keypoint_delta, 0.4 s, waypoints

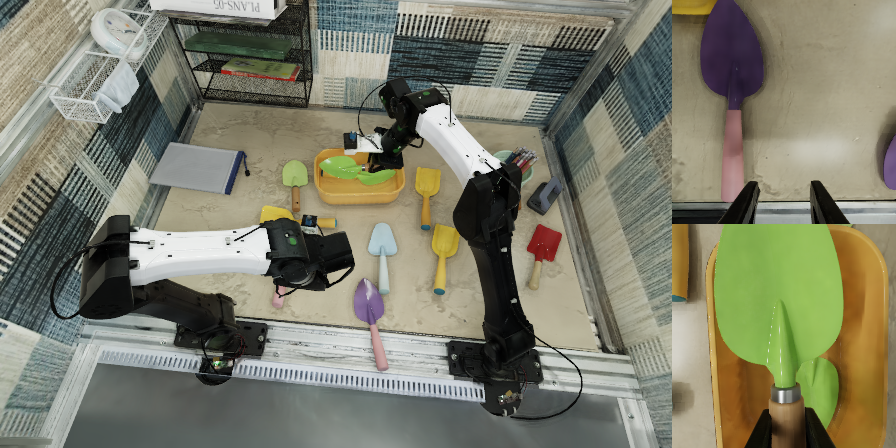R 106 730 610, -38 92 10, -5 -13 99, 21. L -54 745 311, 3 95 31, 99 2 -13, 35. Camera 845, 2 86 51, 100 -2 0

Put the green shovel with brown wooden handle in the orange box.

R494516508513502513516510471 L475505504508499499494500501
